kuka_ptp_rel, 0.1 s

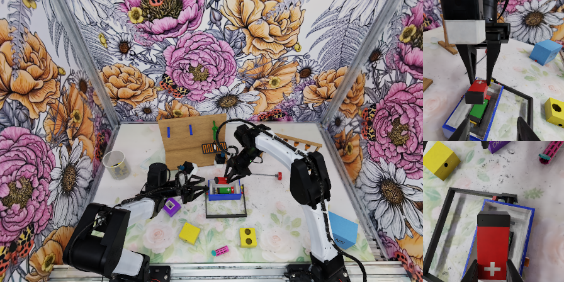R joints 27 130 111 -74 -40 -76, 331 -8 101, -32 55 -77, 94 28 -20, 26. L joints -13 84 27 31 57 11, 280 90 142, 28 -93 -24, -93 -32 18, 44. Camera -134 67 880, 65 -1 -76, -1 -100 0

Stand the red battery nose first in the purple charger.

R: PTP_REL {A1 0.11, A2 -0.26, A3 -0.85, A4 0.44, A5 -0.36, A6 -0.02}
R: GRIP(15.6)
